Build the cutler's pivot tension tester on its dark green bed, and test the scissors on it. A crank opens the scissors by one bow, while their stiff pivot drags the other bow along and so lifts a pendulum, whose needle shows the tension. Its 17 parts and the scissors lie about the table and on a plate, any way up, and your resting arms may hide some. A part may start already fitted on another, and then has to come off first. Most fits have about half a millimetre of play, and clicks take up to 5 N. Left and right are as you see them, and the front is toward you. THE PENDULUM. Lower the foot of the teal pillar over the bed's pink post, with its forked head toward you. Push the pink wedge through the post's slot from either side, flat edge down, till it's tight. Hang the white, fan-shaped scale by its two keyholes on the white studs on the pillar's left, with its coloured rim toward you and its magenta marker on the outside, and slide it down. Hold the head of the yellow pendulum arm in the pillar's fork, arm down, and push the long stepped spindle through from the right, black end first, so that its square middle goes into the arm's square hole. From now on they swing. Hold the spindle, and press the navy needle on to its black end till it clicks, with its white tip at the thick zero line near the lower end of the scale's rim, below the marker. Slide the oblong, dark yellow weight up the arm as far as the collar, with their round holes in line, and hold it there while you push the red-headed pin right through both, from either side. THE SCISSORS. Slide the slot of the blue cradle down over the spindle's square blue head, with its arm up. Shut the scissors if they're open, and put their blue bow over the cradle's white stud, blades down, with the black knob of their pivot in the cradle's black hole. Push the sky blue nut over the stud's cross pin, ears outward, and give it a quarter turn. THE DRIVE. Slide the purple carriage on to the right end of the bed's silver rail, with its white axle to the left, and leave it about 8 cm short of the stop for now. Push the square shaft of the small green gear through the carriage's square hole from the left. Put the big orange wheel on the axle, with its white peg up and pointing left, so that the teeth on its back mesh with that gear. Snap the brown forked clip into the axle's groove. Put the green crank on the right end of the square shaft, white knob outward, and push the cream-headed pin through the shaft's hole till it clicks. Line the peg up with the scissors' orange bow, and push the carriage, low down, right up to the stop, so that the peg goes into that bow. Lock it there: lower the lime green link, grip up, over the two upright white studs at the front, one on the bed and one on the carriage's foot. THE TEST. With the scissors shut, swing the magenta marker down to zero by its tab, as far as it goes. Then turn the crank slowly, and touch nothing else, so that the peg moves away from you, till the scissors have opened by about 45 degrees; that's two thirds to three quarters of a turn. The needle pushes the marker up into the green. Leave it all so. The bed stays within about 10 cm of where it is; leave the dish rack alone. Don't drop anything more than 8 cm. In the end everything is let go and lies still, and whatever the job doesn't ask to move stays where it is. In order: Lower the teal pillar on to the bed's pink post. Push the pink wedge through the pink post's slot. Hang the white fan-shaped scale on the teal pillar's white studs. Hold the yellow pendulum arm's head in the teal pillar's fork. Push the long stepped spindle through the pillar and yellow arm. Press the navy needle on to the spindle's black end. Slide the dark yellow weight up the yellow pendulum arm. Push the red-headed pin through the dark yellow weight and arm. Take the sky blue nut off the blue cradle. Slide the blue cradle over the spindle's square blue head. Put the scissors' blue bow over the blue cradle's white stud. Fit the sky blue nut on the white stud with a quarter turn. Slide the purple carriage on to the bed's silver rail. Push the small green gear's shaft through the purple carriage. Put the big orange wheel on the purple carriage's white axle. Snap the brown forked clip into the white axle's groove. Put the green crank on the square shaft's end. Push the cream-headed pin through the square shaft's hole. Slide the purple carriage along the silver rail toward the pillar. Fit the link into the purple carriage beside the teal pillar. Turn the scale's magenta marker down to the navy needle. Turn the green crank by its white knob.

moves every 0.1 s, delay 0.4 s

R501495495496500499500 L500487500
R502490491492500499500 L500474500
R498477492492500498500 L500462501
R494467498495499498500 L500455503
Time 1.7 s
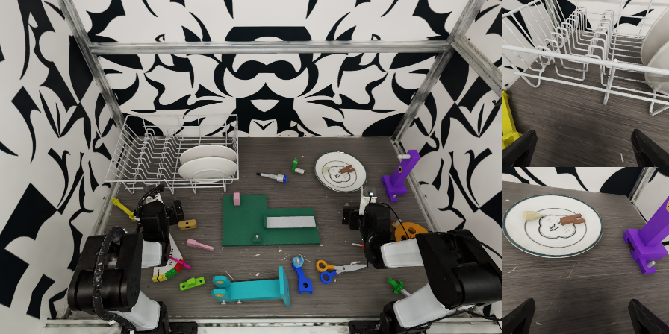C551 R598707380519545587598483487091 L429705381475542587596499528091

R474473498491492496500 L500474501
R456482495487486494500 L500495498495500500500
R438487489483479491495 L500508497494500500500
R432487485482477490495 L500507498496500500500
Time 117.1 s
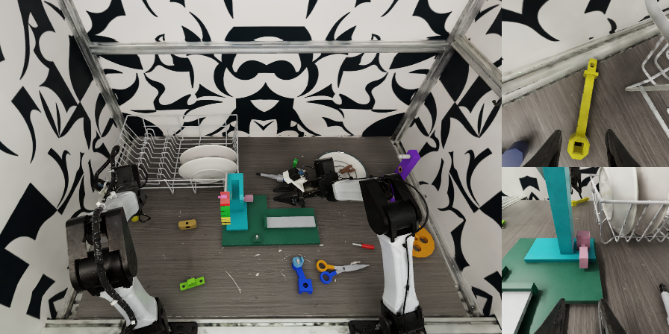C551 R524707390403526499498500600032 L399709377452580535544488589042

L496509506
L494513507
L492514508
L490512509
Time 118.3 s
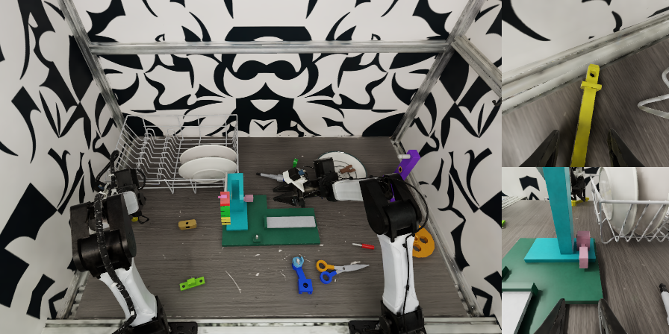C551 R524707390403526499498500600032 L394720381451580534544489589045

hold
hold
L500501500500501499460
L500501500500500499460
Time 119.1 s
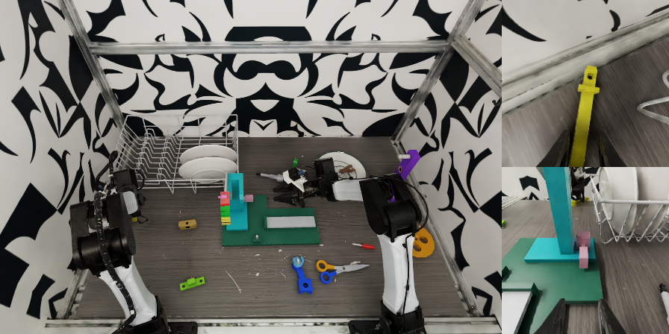C551 R524707390403526499498500600032 L394719383453580536546487588019

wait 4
L501490496498499500490
L502480493497499499490
L506473492498497499490
L509466493501496500490
L513469494503494502490
L517475493503492502490
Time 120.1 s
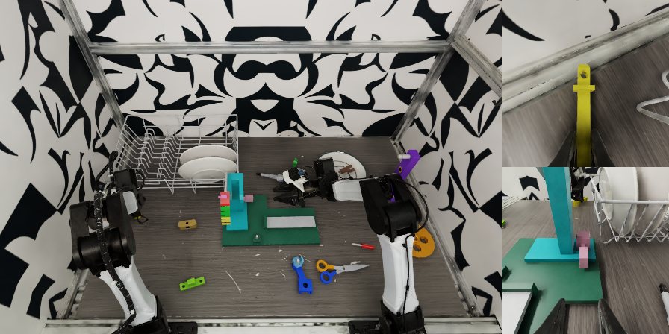C551 R524707390403526499498500600032 L394720382453581536546488588013

L524484487502490502490
L528490480500488502490
L536492473500486503490
L542493469500485503490
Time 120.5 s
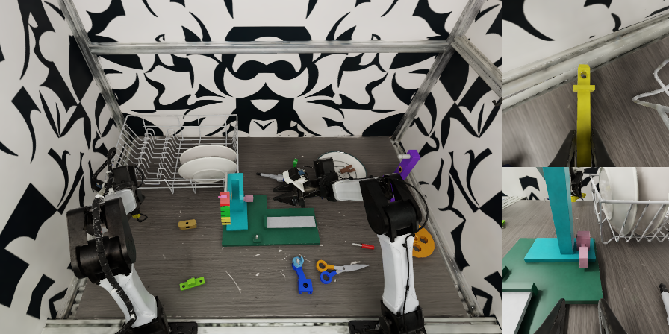C551 R524707390403526499498500600032 L397714380453582534543488589013

L539496475501488503490
L530499481502490503490
L514508485500493503490
L504515486498495503490
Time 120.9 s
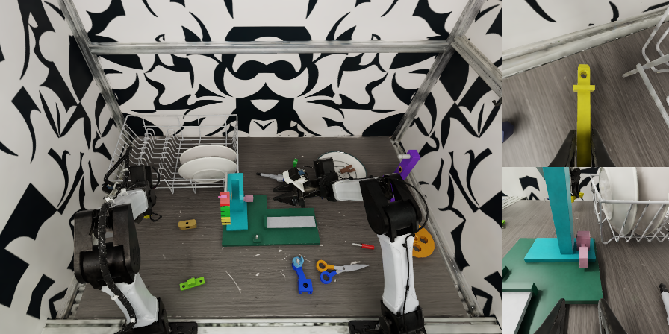C551 R524707390403526499498500600032 L410712377451581531537487592013

L498512488498497504490
L497508492498497504490
L497502495499498504490
L497500496500498504490
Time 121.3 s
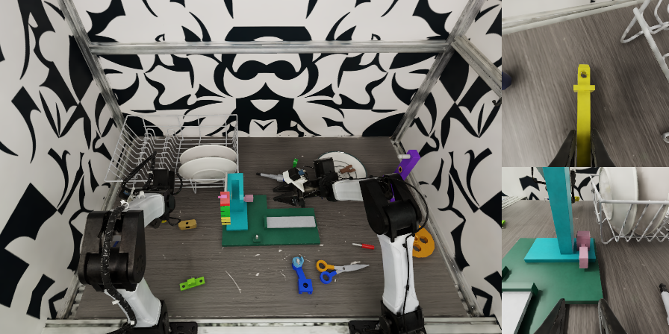C551 R524707390403526499498500600032 L419714374451581530533486593013

L497499496499498503490
L497500494499498503490
L497500494498498503490
L498501495498498502490
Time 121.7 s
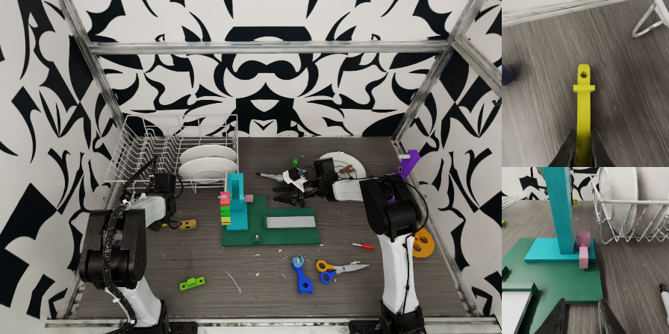C551 R524707390403526499498500600032 L419716373450582529533486594012

L500501496
L501501497
L501501498
hold
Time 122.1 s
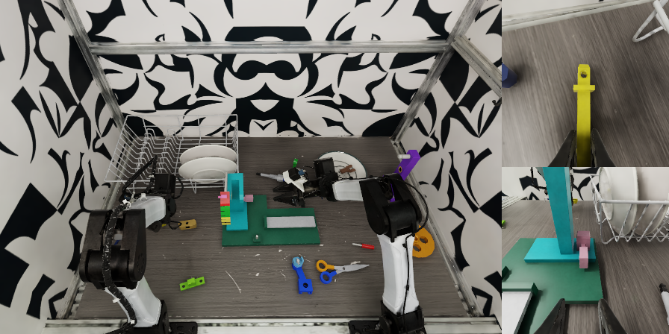C551 R524707390403526499498500600032 L418716372448580529531487594012

hold
hold
hold
hold
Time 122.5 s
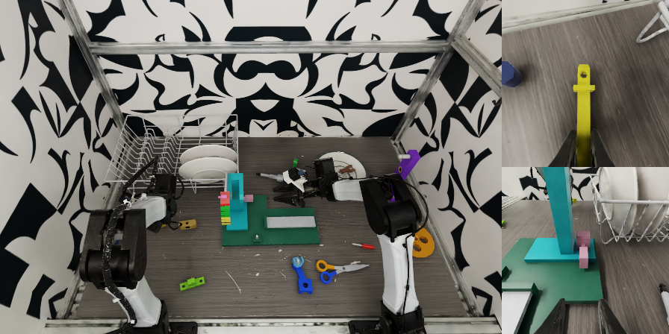C551 R524707390403526499498500600032 L418716371447580527530488595012

hold
L501502502
L501504502
L501506502
L501505503
L501506504
L501508503
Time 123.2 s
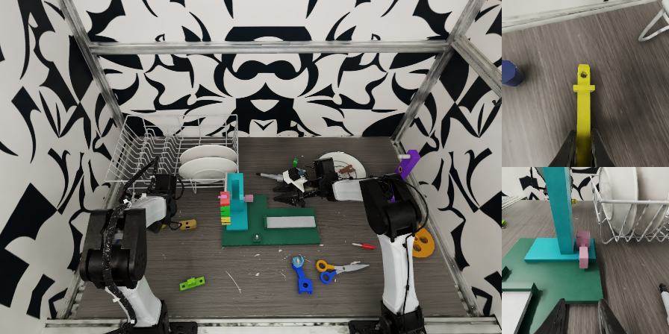C551 R524707390403526499498500600032 L418717371447581526530490595012

L501508502
L500505501
L501502502
L501502502
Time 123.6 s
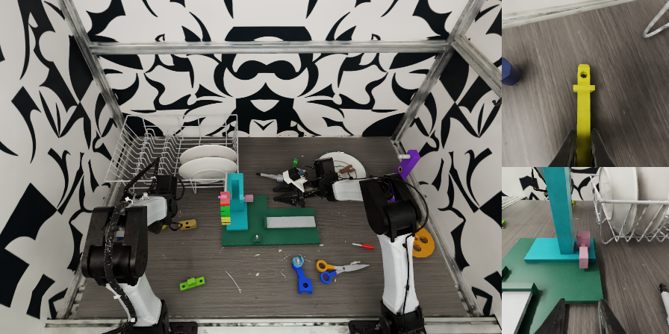C551 R524707390403526499498500600032 L418719371447581526530490595012

L501502501
L501502501
L501502501
L500500500
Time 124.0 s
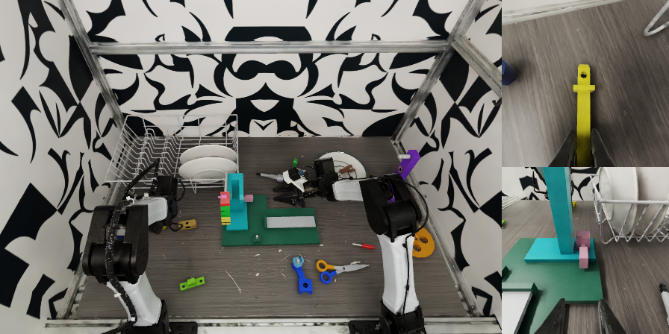C551 R524707390403526499498500600032 L418719371447581526531490595012

hold
L500499499
hold
L500499499500500500519
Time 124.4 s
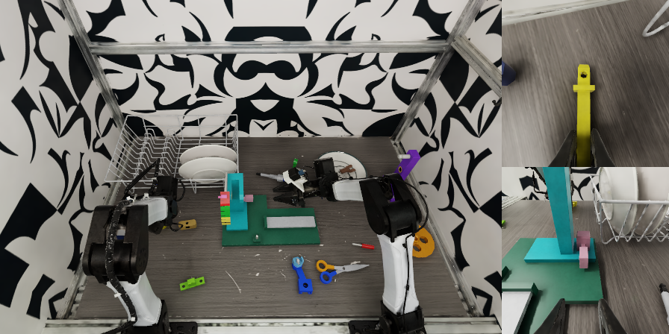C551 R524707390403526499498500600032 L418719372447580527531489595012

L500499500500500500519
L500499499500500500516
hold
hold
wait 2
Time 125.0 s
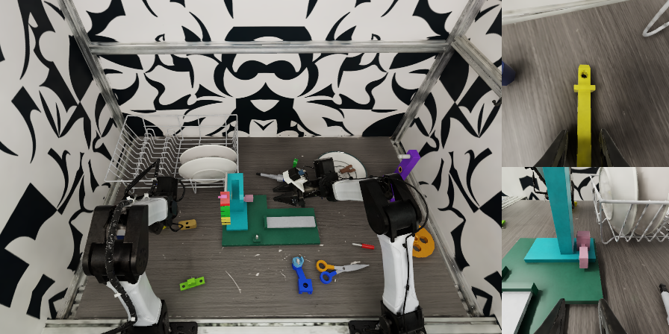C551 R524707390403526499498500600032 L418720372446580527531489595029

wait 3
L506491492497499500500
L511484485496499500500
L514476486496500499500
L513470491496501498500
L505474497494501494505
L501480501491502490505
L495487504489503487506
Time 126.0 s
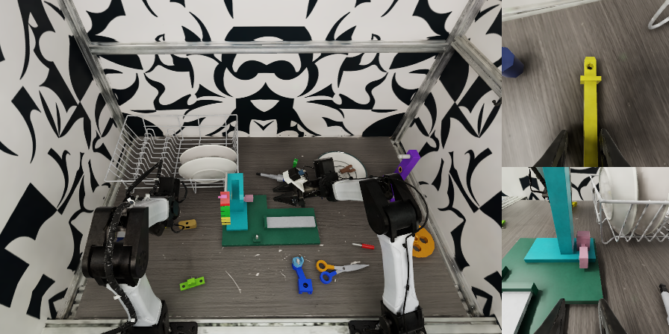C551 R524707390403526499498500600032 L420718369447581524531492595030

L490491505488503486500
L485499508489502487505
L483508511489501488500
L490510507491502491500
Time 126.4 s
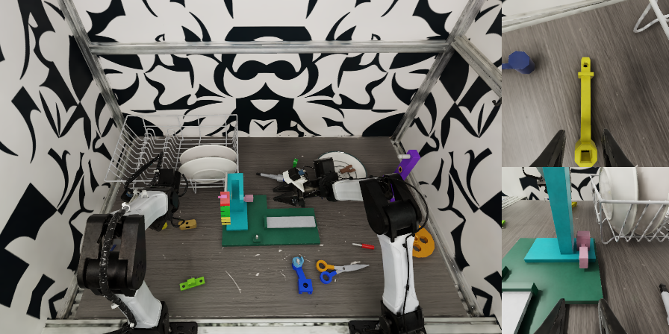C551 R524707390403526499498500600032 L422710369451584522531493595034

L497508503494503493500
L503505500496503495500
L503503501498503496500
L502502503499502497500
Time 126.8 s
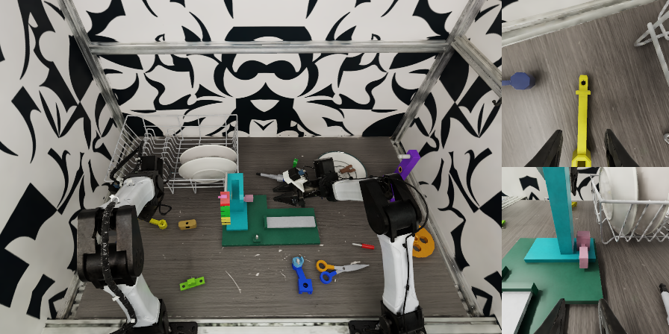C551 R524707390403526499498500600032 L414708373460591514528498596039

L502502503
L501501503
L500501502
hold
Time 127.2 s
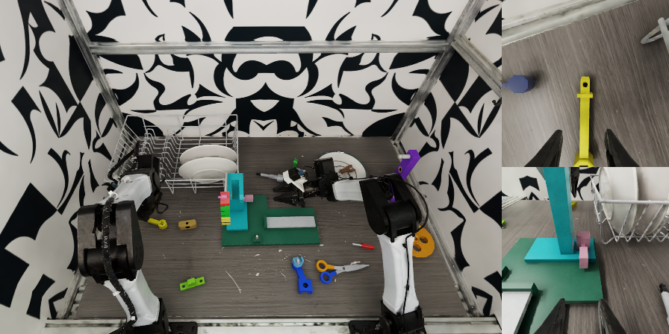C551 R524707390403526499498500600032 L415709372462592512530500595039

hold
hold
hold
hold
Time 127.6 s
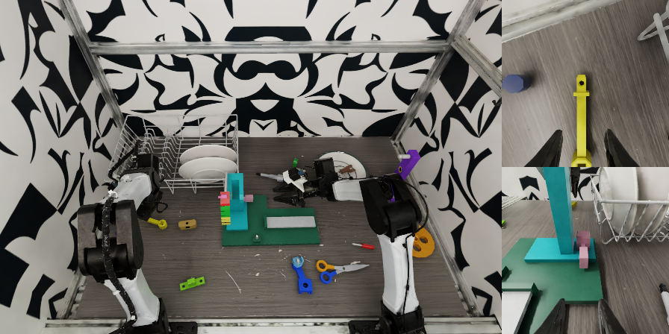C551 R524707390403526499498500600032 L415709373464593513531499595039

L496506504502501501500
L492512507504502501500
L490520506503502501500
L490526503
L492529499499500500500
L493529497498500499500
L495520498
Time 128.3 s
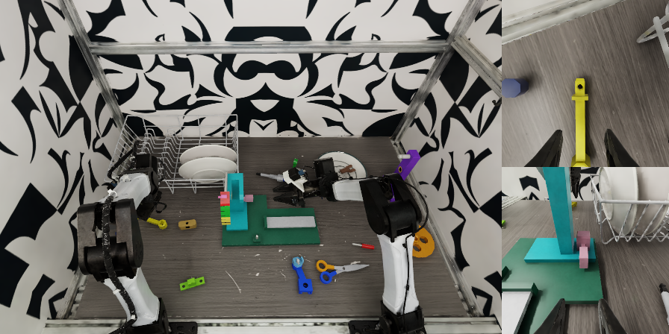C551 R524707390403526499498500600032 L414710374464592514532498595039

L498512498
L501506499
L502504498
L502504497
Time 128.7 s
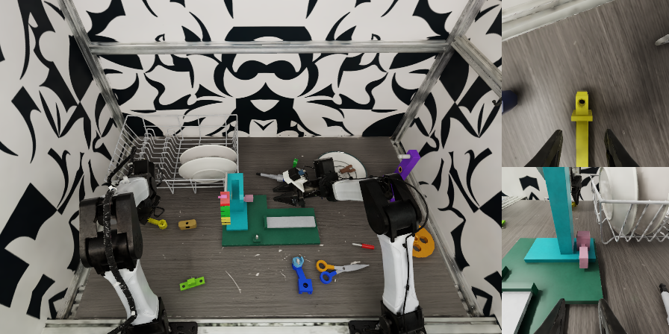C551 R524707390403526499498500600032 L411719374465593511531500595039

L502504497
L502503497
hold
hold
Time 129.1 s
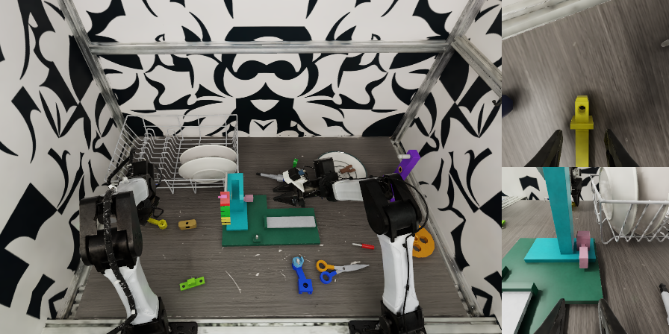C551 R524707390403526499498500600032 L410719374465593512532500595039

hold
hold
hold
L500499500501500501461
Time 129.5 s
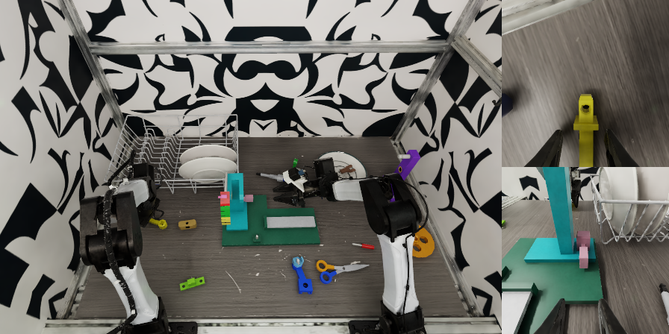C551 R524707390403526499498500600032 L411721373465593511532500595039

L500499500501500501461
L499498500501500501482
L499498499500500501489
L499498499500500501489
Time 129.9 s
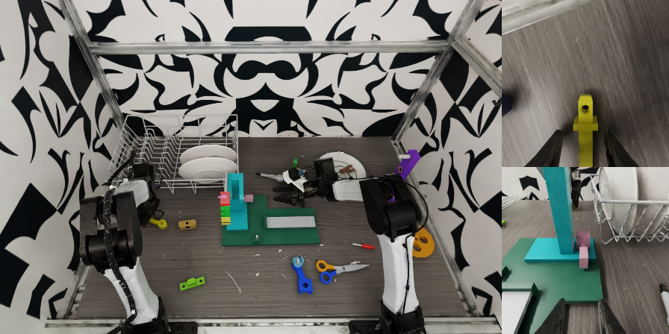C551 R524707390403526499498500600032 L411721373465593512532500595029

L499498499500500501489
L499498499
L499498500
L499498500
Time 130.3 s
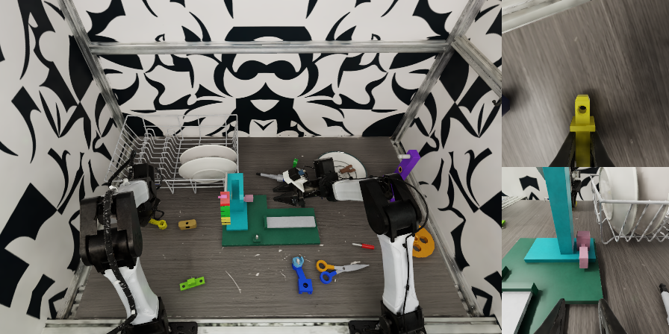C551 R524707390403526499498500600032 L411721373465593513532499595012

L498498500
L499498500
L499498500
hold
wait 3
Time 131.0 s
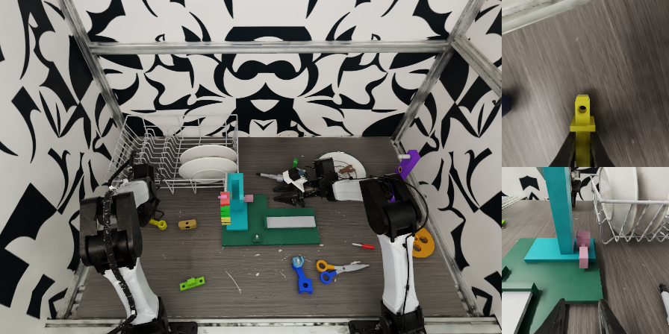C551 R524707390403526499498500600032 L411721373465593512532499595012

hold
L502489495498499499490
L504479490495499498490
L510474488495497494490
L516472490496495491490
L530481485494492483490
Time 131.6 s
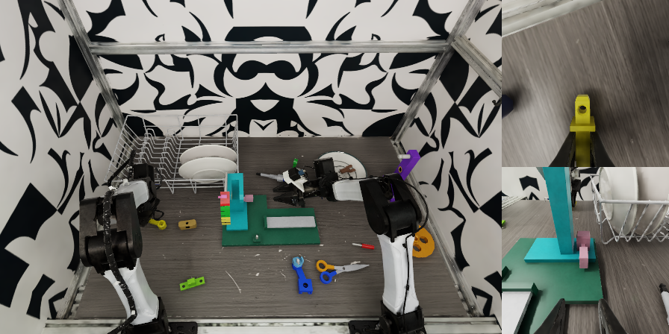C551 R524707390403526499498500600032 L410720373464593512532500595012

L542490478491489476490
L552495476489486471490
L556496475488485469490
L558496478488485469490
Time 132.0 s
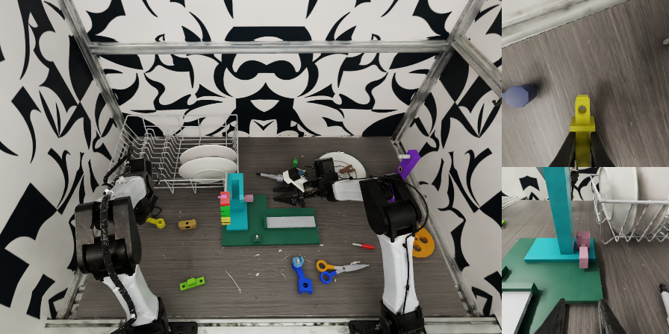C551 R524707390403526499498500600032 L413712370468594508529502596012

L559497479488485470490
L559497481488485470490
L558497482487485470490
L556497484487486471490
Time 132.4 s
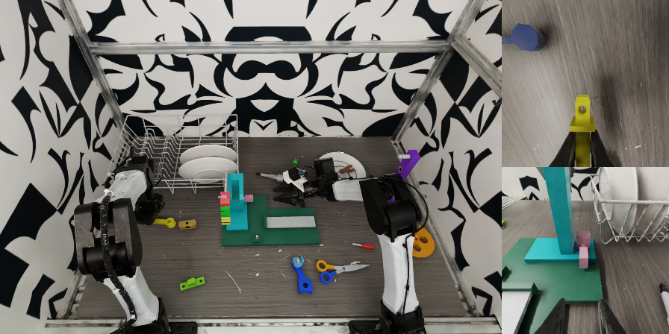C551 R524707390403526499498500600032 L424710364488599498521504598012

L554497486487486472490
L555497487486486471490
L557497487485486470490
L558496486484485469490
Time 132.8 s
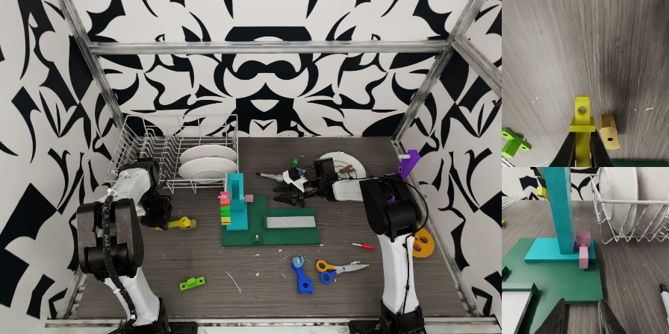C551 R524707390403526499498500600032 L438709360513599491511508599012

L560495485483485469490
L559495484482485469490
L557494486482486470490
L551493488483487472490
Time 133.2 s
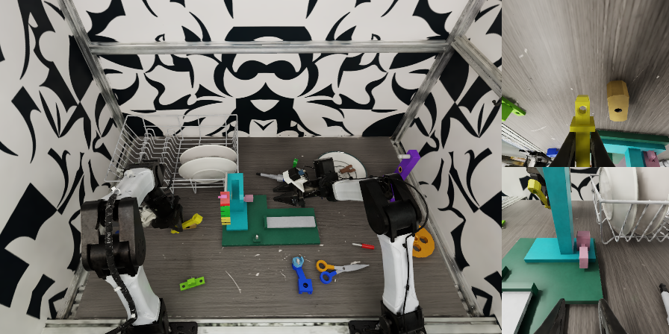C551 R524707390403526499498500600032 L451707358535593487504512599012

L546493492484487474490
L541493494486488476490
L538494496486489478490
L534493497487490479490
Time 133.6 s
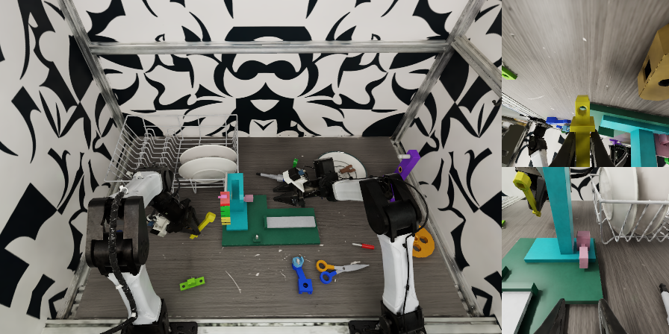C551 R524707390403526499498500600032 L465706354557581482499522598012

L532493498487491480490
L530493498488491481490
L529493499488491482490
L528493499488491482490
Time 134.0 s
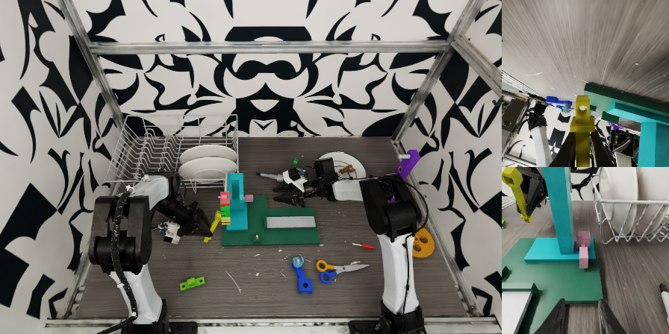C551 R524707390403526499498500600032 L475705352570569481497529596012

L527491501488491482490
L527491501488491481490
L527490501488491481490
L527490501487491481490
